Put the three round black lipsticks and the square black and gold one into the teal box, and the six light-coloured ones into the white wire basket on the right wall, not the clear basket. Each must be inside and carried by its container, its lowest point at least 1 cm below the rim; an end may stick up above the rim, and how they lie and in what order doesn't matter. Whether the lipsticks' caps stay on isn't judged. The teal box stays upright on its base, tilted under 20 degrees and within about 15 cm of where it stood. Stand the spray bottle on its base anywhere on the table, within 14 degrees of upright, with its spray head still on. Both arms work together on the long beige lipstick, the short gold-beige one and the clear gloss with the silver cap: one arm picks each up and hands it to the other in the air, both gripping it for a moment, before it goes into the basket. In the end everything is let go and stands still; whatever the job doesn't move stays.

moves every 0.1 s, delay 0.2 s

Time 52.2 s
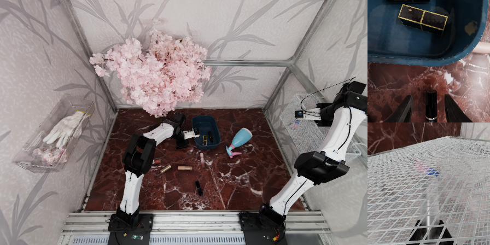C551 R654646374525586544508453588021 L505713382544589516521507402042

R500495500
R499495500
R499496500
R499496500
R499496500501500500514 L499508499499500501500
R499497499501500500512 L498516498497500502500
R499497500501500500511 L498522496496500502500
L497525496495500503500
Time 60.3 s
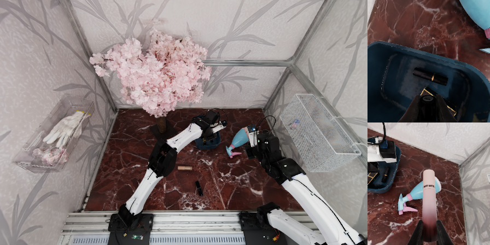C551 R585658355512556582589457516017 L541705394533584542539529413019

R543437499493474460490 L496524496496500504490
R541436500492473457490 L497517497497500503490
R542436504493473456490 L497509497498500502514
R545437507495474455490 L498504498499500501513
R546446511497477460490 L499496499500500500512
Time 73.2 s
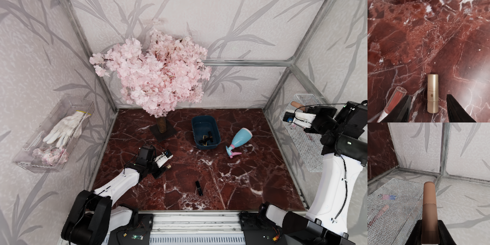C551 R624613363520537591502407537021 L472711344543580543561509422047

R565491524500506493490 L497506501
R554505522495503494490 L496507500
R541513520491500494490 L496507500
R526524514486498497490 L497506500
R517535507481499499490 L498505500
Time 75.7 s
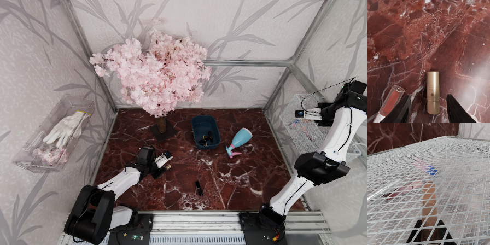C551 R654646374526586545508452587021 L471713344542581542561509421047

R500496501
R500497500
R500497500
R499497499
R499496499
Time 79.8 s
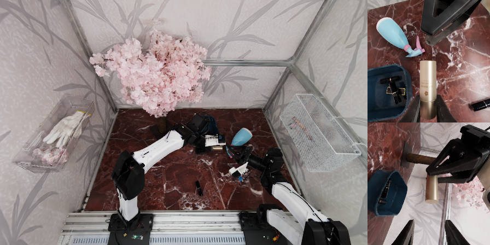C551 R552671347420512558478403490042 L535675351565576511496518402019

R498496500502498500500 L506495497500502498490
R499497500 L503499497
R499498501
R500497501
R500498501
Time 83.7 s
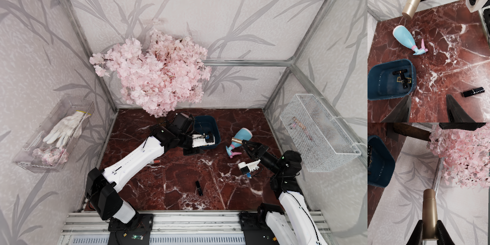C551 R569650349441504581474404486018 L517660343569569521503527404046

R572474511469543513490 L417546506499494512500
R575479513470543513490 L424547511499497509500
R578480512472542513490 L431547513500500507500
R579482512476539511490 L435546515500502505500
R578482512479536509490 L439547519501503504500
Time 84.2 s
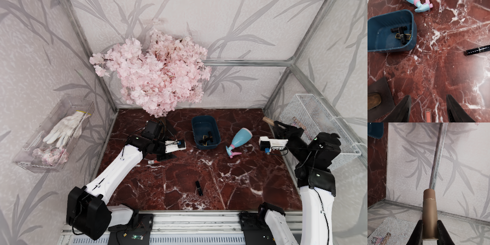C551 R596624355487520597485403518018 L482680348554580528514524404046

R573486512483530506490 L443549521500503504500
R568489513486524504490 L446550519500503503500
R565490514491518502490 L456547514498504502500
R563489517494514500490 L464544509497504501500
R561494522497508498490 L480536502495504499500
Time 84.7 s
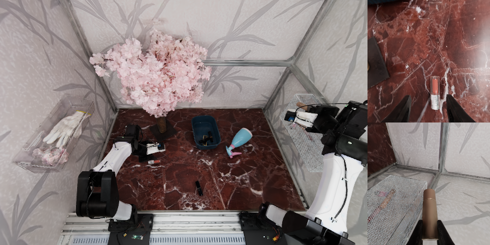C551 R626612363523535591501407536018 L456702356546585525517520403046

R559496525498504495490 L490530496494504498500
R547509523494501496490 L498516495496503498500
R536517521490498497490 L500507495497502497500
R521529515484497499490 L500500495498501497500
R513538509479497502490 L500499495498501497500
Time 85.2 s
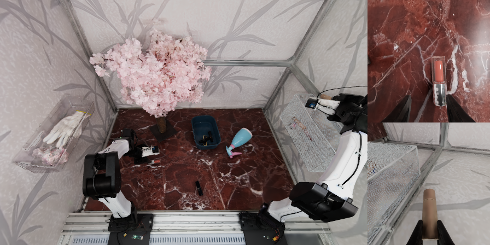C551 R649611372534538586501409540018 L451714357546587519513515402046

R507547503476498504490 L501499495498500497500
R505553500473500505490 L501499495498500497500
R503558498472500506490 L501499495498500498500
R501558499471500506490 L501500496
R501558497471500506490 L502500496
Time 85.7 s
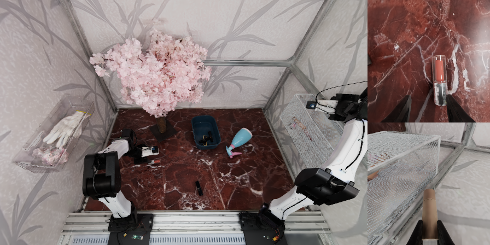C551 R654622375532558575502420560018 L450714357547586520513515402046

R501558496470501506490 L501500496
R501554494472501506490 L501500497
R500550493474501506490
R499538492480500505490
R497527491486500504490
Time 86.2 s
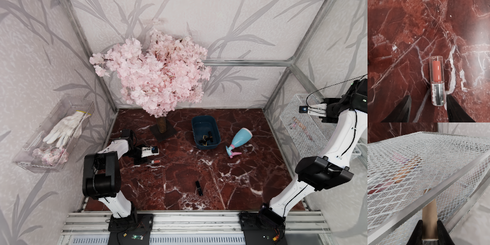C551 R655638376529578555507441580018 L451714356548586518513513402046

R496518492491499503490
R496514494493499503490
R496513496494498503490
R496512497495498503490
R498510499496499502490
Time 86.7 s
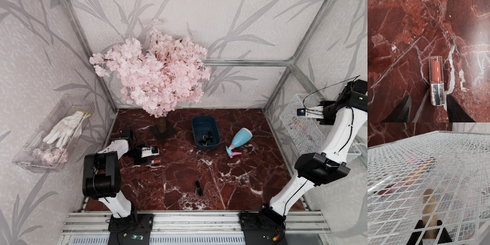C551 R655642374528583548509448585019 L451714356548586518513513402046

R499508500497499501490
R500507501
R500505501
R500503501
hold
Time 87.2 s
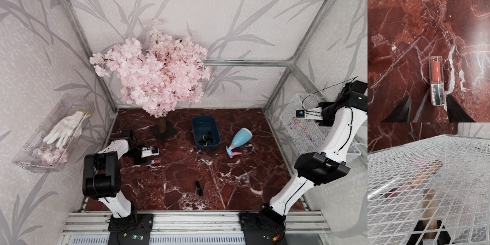C551 R654645374527585546508451587019 L451714356548586518513513402046

hold
hold
hold
hold
hold
hold
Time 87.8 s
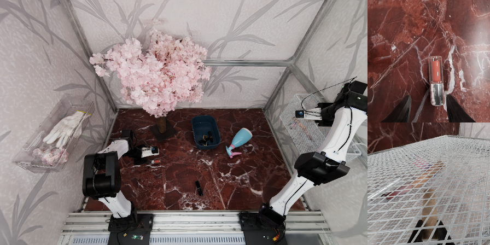C551 R654645374526585545508451587019 L451714356548586518513513402046

hold
R501499500501500500514 L500508497496499499500
R501499501501500500512 L502516492492497498500
R500498500501500500510 L502521490490497498500
R500497500 L502524489489498498500
R499482499509500498500 L502520492491499498500
R498467499517499497500 L501517494492499499500
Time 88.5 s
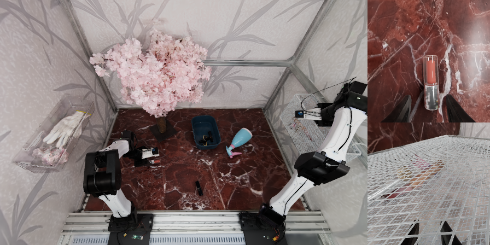C551 R655646374526585545508452587030 L451718353548587512515505401046

R495448498527499495500 L501513496494499499460
R494427498536499493500 L501510497495499499460
R494417500541499492500 L500507498497499499475
R494416504542498492500 L500506499497500500480
R488424503539498494500 L500506499497500500480
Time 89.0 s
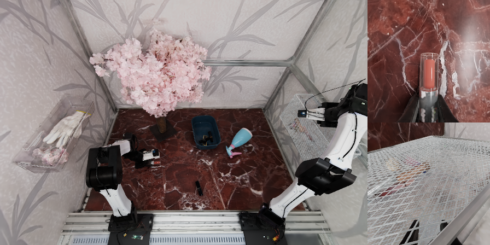C551 R653634372529571564505432573030 L451722352549587507516500401021

R482431500537498496500 L501506499497500500480
R463451489527498500500 L500488505505500501490
R447465479519498503500 L500470511512500502490
R431483472512496505500 L511453514517500502490
R420498469508493507500 L523438517521501501490
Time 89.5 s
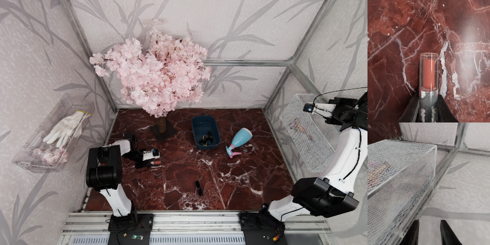C551 R644617369531545584503412547030 L451721352549587508516500401021

R420514469507488506500 L547441510515503498490
R424523471508484505500 L564450504508504496490
R426530477512475502507 L574456501503504495490
R424531484517468500507 L577455502502502494490
R422531489522460497508 L576451503503500493490
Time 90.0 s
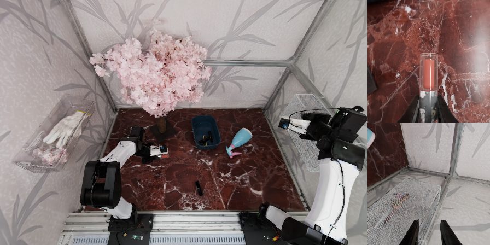C551 R611627356510542590500409542032 L471703353552584516507515401021

R420529492526455495500 L575449505503499493490
R422529493529453493505 L576449505503499493490
R422530493530453492500 L577451506503499493490
R427533491531455492500 L573459504501500493490
R433535490531459492500 L569464503501500494490
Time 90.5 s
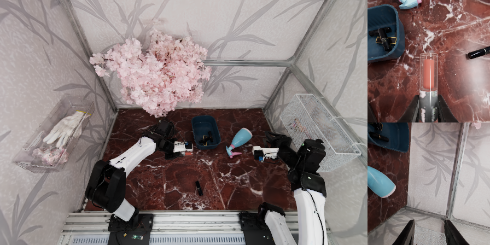C551 R581652350462526589484404521042 L504687351560579512499516401021

R440526492527464495500 L561467503502501494490
R443516495522468497500 L557468504503502494490
R452497499517474498500 L545473504504502495490
R461488500514480499500 L536478505505502496490
R477483499512488500500 L520483505504500497490
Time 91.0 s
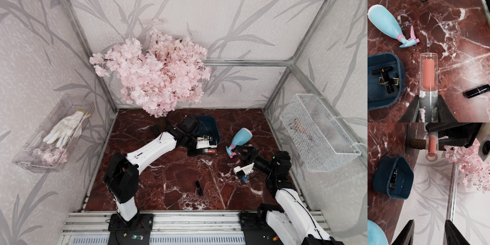C551 R557674348425516565478402498042 L530678350565576507494514401021

R489481500510493500500 L511486506504499497490
R496482501508497500500 L505486507504499497490
R498484501507498500500 L505486507505499497490
R498486501506498501500 L505486507505499497490
R498486501505498501500 L505485507505499497490
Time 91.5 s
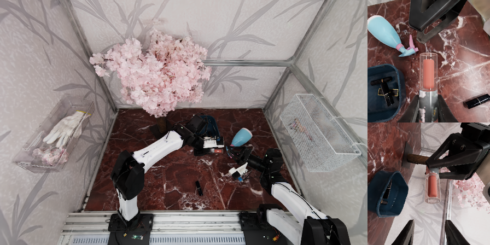C551 R552673347420512558478403491042 L534678349565576505492513401021

R499488501504499501500 L504486508505499497490
R499492501 L504489506504500497490
R500497500 L503493504503500498490
L502495502
L501496501
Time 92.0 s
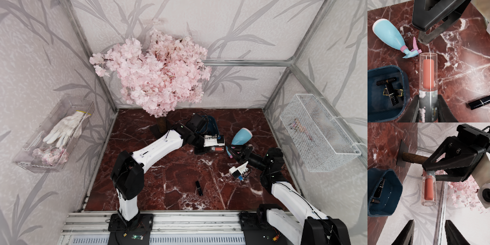C551 R551670347419509558479403485042 L534675350566575508493516402021

L501496501
L501497500
L500497500
L500498500
hold
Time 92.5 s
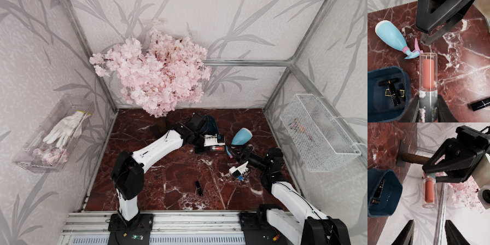C551 R551670347419509558479403486042 L535675351566574509494518402021

hold
L500498499
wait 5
R492503501498497499500
R485504501497494499500
R480505503495492499500
R480507504495493499500
R483507503495494499500
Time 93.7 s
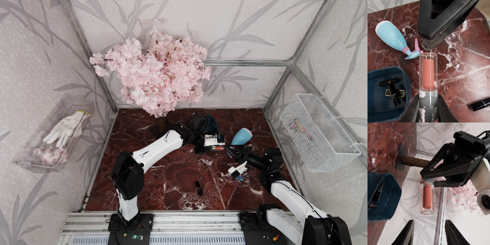C551 R547670347416510553480403486042 L535675351566574509494518402021

R484507502496494499500
R491504503497497499460
R495503503498499499460
R499503502499500499478
R499503502499500499479
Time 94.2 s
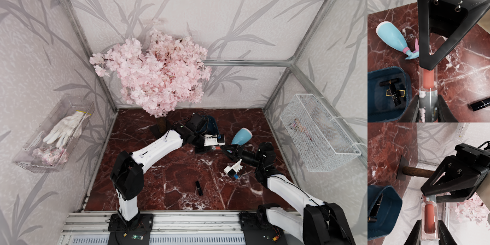C551 R542671347412512547480403489022 L535674351567574509494518402021

R499503502499500499479
R499503502499500499479
R499503502
R499503502
R500502501
R500502500
R500502500 L501500499499501499529
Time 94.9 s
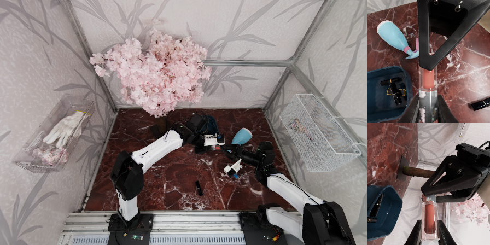C551 R542671348412513546480403489021 L535674351566574510494519402021

L501500498499501499529
L501500498499501499524
hold
R501497500
R501497500 L499502501
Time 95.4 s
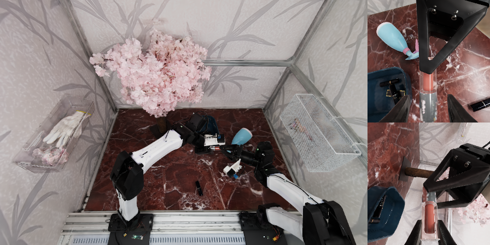C551 R542672348412515546479403491021 L535674351567574509493518402049

R516494499505506501490 L489492500502498499500
R530491498508511501490 L480481499504496498500
R547485497508519501490 L471474495505491495500
R554481496507523501490 L465471494505486494500
R560470499498529502490 L471491491500475494500
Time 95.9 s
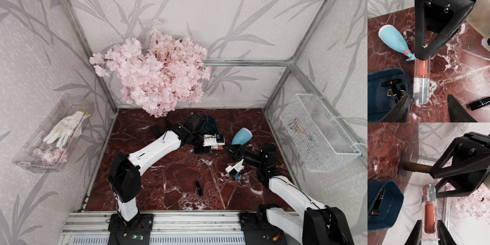C551 R549669348418511556479403487021 L532668348570571512495522403049

R564465503488534504490 L481511490496465494500
R567459507480538506490 L492533487490455494500
R569455510477540508490 L500542486488449492500
R570462509473542510490 L501542490488443490500
R571469508472543512490 L498538494489438489500
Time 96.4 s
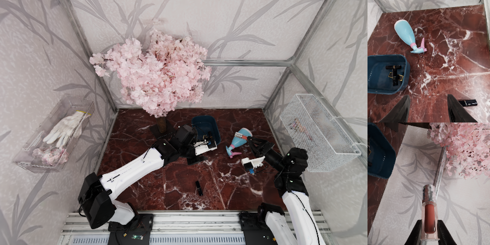C551 R574645350449508586475403494021 L525671336567567531528516405049

R574474509472543513490 L496535496490435488500
R577475509474542512490 L493535496490434487500
R578476510478539510490 L490542495490433489496
R577476510482536508490 L485550492489433491500
R572481510486530506490 L482552489490434494500
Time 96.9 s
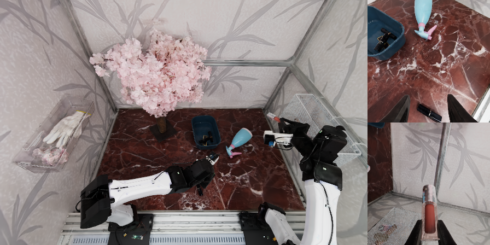C551 R603623357496527596490404526021 L529685325548569555579494439048

R567482510490525504490 L481547487492435494500
R564482512494519501490 L477547489495441498500
R562482516497515499490 L471550489497447502500
R561486520499509497490 L466545495500460508500
R559489523501505495490 L466537500503472511500
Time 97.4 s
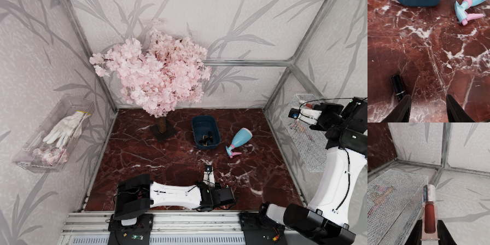C551 R631612365526538589502408538021 L530705315513579560598481503045

R548502520496501496490 L470521505505483511500
R535512519492498497490 L477510507506490509500
R519522513486497499490 L482504508506495509500
R510532507482497501490 L484503508506497509500
R504540502478498503490 L483503508506498510500
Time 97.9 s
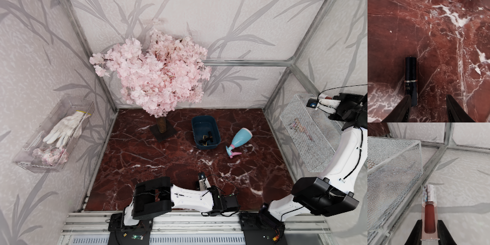C551 R652614374533543584501411545021 L525713312498581558595484526045

R503546499476500504490 L483503508506498510500
R502550498474501505490 L485503507506499509500
R501552497473501506490 L489502505505499507500
R501552496473501506490 L493500504503500504500
R501552495473501506490 L496499502
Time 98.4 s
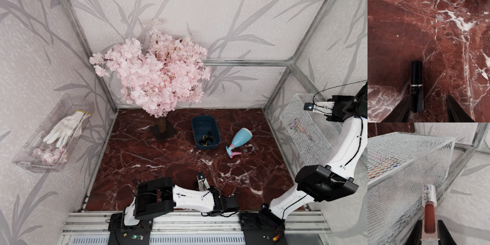C551 R654627375530564570503426567021 L522714314492579561596489527045

R500548493474501505490
R499544493476501505490
R498531492483501504490
R497521491489501503490
R496512491493500502490
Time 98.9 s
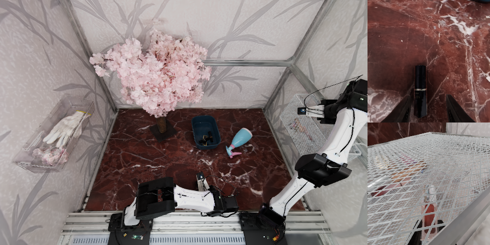C551 R655642376528582551507446584021 L521714314490577563596490527045

R497507494496500502490
R497506495496500502490
R497505496497500502490
R498504498
R499505500
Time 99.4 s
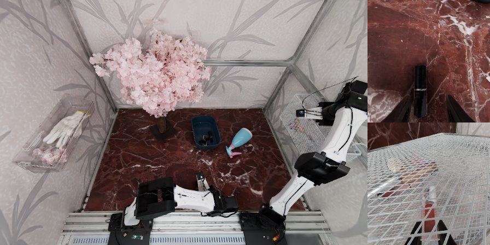C551 R655644374527584546508450586021 L521714314490577563596490527045

R500504501
R500504501
R500504501
R500503501
R500503502
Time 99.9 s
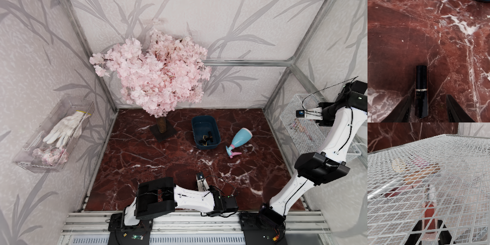C551 R655644373527585546509451587021 L521714314490577563596491527045

R500502502
hold
hold
hold
hold
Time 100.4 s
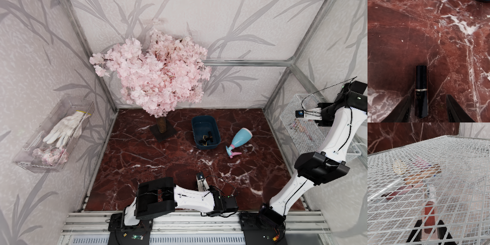C551 R654645374526585545509451587021 L521714314490577563596491527045

hold
hold
hold
hold
hold
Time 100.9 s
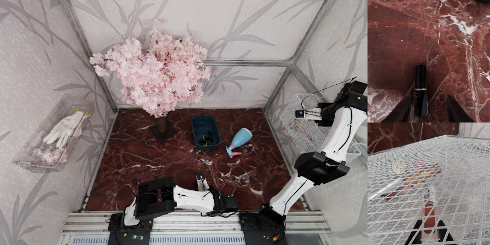C551 R654645374526585545509451587021 L521714314491578562596490527045

R500500500500500500514 L499507502499494503500
R500500499500500500512 L497514504499488506500
R500500500500500500510 L495519503499489508500
L490525501499491510500
R499484499508499498500 L485522501499494510500
R498470498516499497500 L489517502499496508500
R496451497525499495500 L492513502499497506500
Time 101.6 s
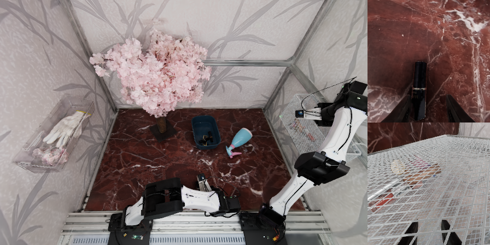C551 R655646374526585545509451587032 L521719314482578560594496533045

R494428497534498492500 L493512502499497505500
R495416499539499491500 L493513502500497506460
R494416502541498492500 L493514502500497506460
R489423502540498494500 L493512502500497506476
R485428499538497495500 L493512502500498505482
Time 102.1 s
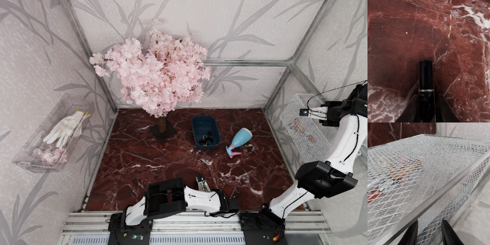C551 R653630373531566569504427568032 L520720314480578560594498534019

R469442491530498498500 L493512502500498505482
R456451484524499500500 L493512502500498505482
R438477480511499504500 L499493504500498499490
R426498481501498506500 L505474506501498492490
R432525494489498505511 L510458522501499487490
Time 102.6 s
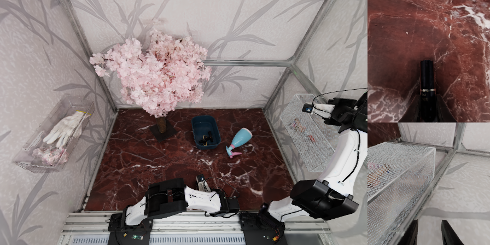C551 R641617369529544585502411546032 L520720314480578560594498534019

R443548504479499504511 L514443538501500482490
R460564519472499500516 L515445562501502484490
R472573528468499496510 L516455578501505487490
R480577533468497491515 L519467587501508491490
R481571534470494488510 L522471589502510492490
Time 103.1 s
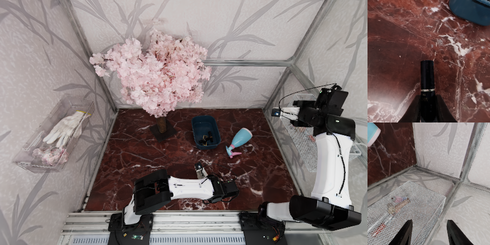C551 R613633375517564575497425566052 L521705330490580560591483538019

R478562529473490484514 L525474589504512493490
R475557527475487483510 L527480590505513494490
R470558521474484481515 L525490590506514496490
R468561517474482480510 L524493592507514496490
R470561509474482480513 L524493593510514495490
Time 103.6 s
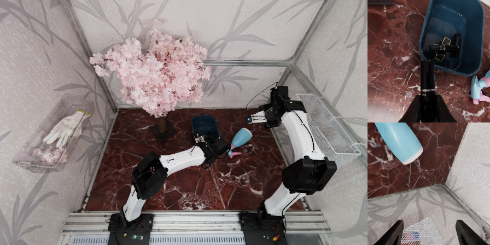C551 R600666389520587546474459588075 L525696367500579562591475532019

R472560504475482481508 L525492595512513494490
R481553499477485483508 L525494589513512495490
R486547497480488485500 L524495584514512495490
R495535494484492488500 L520496564512510496490
R500527492487495491500 L517495549510509497490
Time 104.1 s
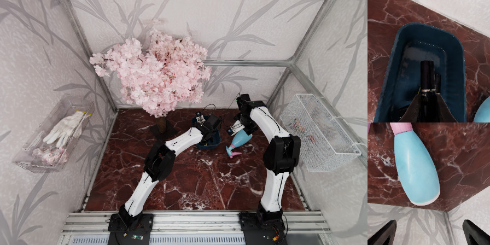C551 R586694393530593523449496586090 L529697402509572569593469520019

R504511493492497494500 L514492529508506497490
R506501494495498496500 L513490517506505497490
R505496495496499497500 L509492508505503497490
R505495495497499497500 L508493508504502497490
R504496495497500498500 L508494508504502497490
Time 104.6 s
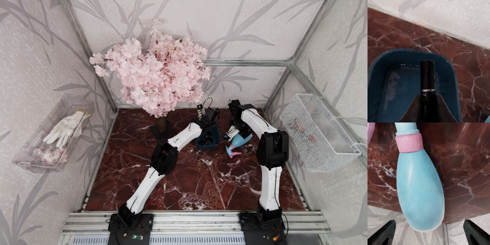C551 R585702392535592516445506583090 L532697413514568572594467513019

R504497494497500498500 L507494508504502497490
R504497495497500498500 L507495508504501497490
R503498496 L505496507503501497490
R502499498 L503497505
R501501499 L501498502
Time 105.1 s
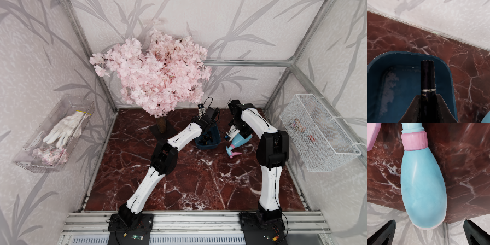C551 R586701391536592515445508583090 L533696414517566573593465510019

R501502499 L500498502
hold
hold
L498501500
L499501499
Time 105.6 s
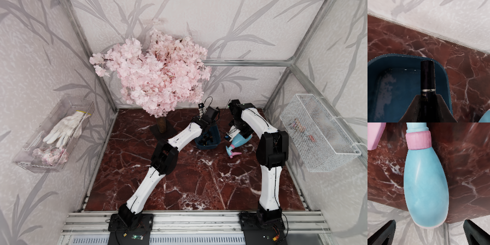C551 R586701391537592514445510583090 L534696415518565574593464510019

L499502499
L500502499
L500502499
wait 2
R499512497496498499500 L499513498498500502490
R499525494492497499500 L499524498497500503490
R499532493490497498500 L498538497495500505490
R500536492489497498500 L498550496493500506490
R500533493490498498500 L496553495493500507490
R499529493492499499500 L496549495493500507490
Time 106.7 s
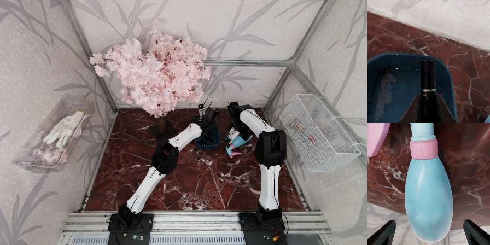C551 R587708389538592507443518581090 L534702415516568572594466511019

R499525495493499499500 L496540494494500506490
R499523495494499499500 L496533495495500505490
R499515496496499499500 L497521496497500503490
R499509498 L498514497498500503490
R499504498498500500460 L498508497499500502514
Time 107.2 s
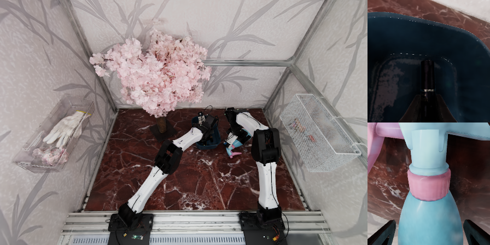C551 R587718387539592499443525578090 L532718413512574566596473513019

R499502499499500500460 L498507498499500502514
R499502499499500500460 L499506498499500502512
R498502499499500500460 L498506497
R499502499499500500460 L498506497
R498502499499500500460 L498506497
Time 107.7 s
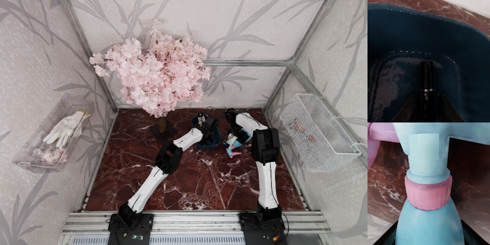C551 R587718387539592499443525578071 L532719413511574566596474513032

R499502499 L499499498500499501500
R499502499 L500494499500499500500
R499502499 L500479500502499498500
R499502499 L501464501505499497500
R499490499502501502490 L502446502507499495500
